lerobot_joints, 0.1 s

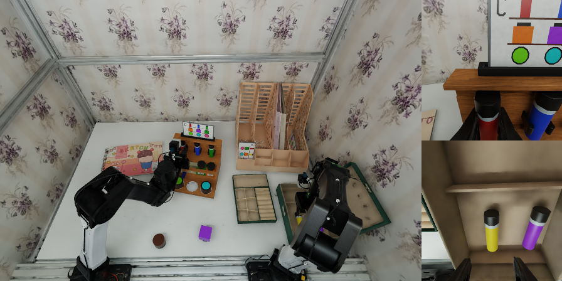R joints -34 86 60 -70 4 -32, 180 -430 89, -10 1 -99, -1 -100 -1, 45. L joints -38 118 52 66 -25 -1, 454 38 148, 97 -23 0, -23 -97 1, 21. Camera -127 -76 873, 65 -1 -76, -2 -100 0
{"right_j1.pos": -33.6, "right_j2.pos": 85.5, "right_j3.pos": 60.1, "right_j4.pos": -70.3, "right_j5.pos": 3.6, "right_j6.pos": -32.0, "right_grip.pos": 50, "left_j1.pos": -38.2, "left_j2.pos": 118.5, "left_j3.pos": 51.5, "left_j4.pos": 66.2, "left_j5.pos": -24.8, "left_j6.pos": -0.7, "left_grip.pos": 24}

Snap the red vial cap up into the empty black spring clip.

{"right_j1.pos": -33.6, "right_j2.pos": 85.5, "right_j3.pos": 60.1, "right_j4.pos": -70.3, "right_j5.pos": 3.6, "right_j6.pos": -32.0, "right_grip.pos": 52, "left_j1.pos": -37.7, "left_j2.pos": 120.1, "left_j3.pos": 54.1, "left_j4.pos": 65.2, "left_j5.pos": -24.5, "left_j6.pos": -0.3, "left_grip.pos": 0}
